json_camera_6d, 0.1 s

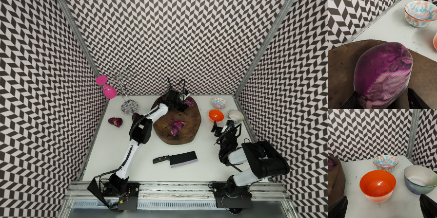R 381 95 865, 21 -70 68, 98 16 -13, 94. L 157 -37 1017, 67 -3 75, 60 62 -51, 62. Camera 882, -2 -62 -78
{"right": {"position": [0.381, 0.095, 0.865], "rotation": [0.018, -0.693, -0.721, 0.978, 0.164, -0.133], "gripper": 0.094}, "left": {"position": [0.157, -0.037, 1.017], "rotation": [0.445, -0.786, -0.428, 0.599, 0.617, -0.511], "gripper": 0.062}}

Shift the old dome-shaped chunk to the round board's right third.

{"right": {"position": [0.381, 0.095, 0.865], "rotation": [0.018, -0.693, -0.721, 0.978, 0.164, -0.133], "gripper": 0.094}, "left": {"position": [0.139, -0.051, 0.979], "rotation": [0.435, -0.800, -0.413, 0.615, 0.599, -0.512], "gripper": 0.062}}
